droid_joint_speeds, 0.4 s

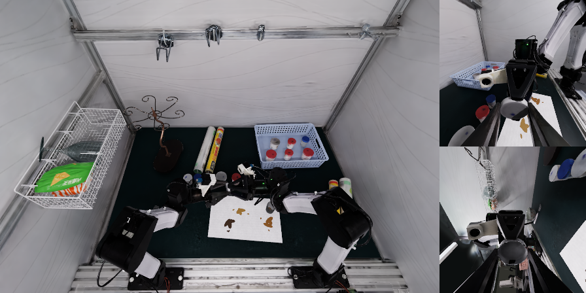R joints 29 104 42 61 -63 89, 278 22 179, -4 100 0, 0 0 -100, 43. L joints -23 90 27 63 55 1, 278 42 184, 22 -98 0, -98 -22 0, 43. Camera -83 62 905, 62 0 -78, -1 -100 -1

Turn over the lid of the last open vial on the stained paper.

[0.00, 0.00, 0.00, 0.00, 0.00, 0.00, 0.12, 0.00, -0.01, 0.01, -0.05, 0.02, 0.01, 0.64]
